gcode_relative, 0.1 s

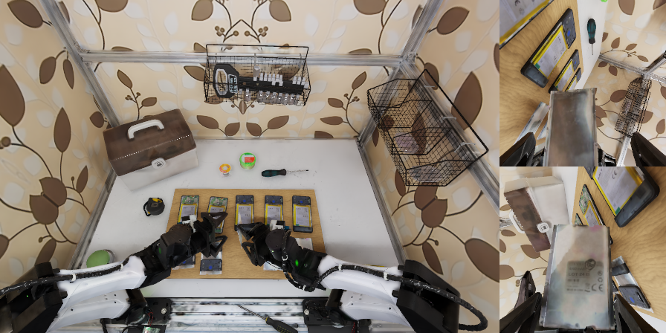R 190 -18 134, 55 72 -42, -44 -18 -88, 71. L 219 47 140, 63 -69 -34, 44 -5 90, 88. Camera -123 -33 894, 61 0 -79, 0 -100 1

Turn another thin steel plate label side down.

T1 G91 G1 X1.4 Y-1.3 Z-1.2 A-0.3 B0.1 C-0.3 S65.7
T2 G91 G1 X0.0 Y0.4 Z-0.9 A0.0 B0.0 C0.0 S88.7
